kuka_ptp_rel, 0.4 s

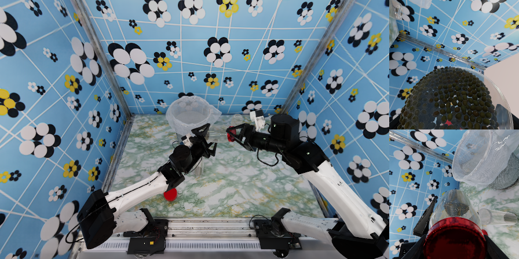R joints 33 65 80 -38 -20 57, 263 -70 389, 54 75 -37, 13 -51 -85, 62. L joints -50 70 46 31 -12 -114, 297 8 349, 78 -62 11, 19 40 90, 92. Camera -118 77 881, 64 0 -77, 0 -100 0

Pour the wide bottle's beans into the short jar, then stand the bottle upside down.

R: PTP_REL {A1 -0.04, A2 0.03, A3 0.32, A4 -0.13, A5 0.09, A6 0.02}
R: GRIP(20.8)
L: PTP_REL {A1 0.42, A2 2.38, A3 1.94, A4 0.42, A5 0.39, A6 -0.05}
L: GRIP(92.0)
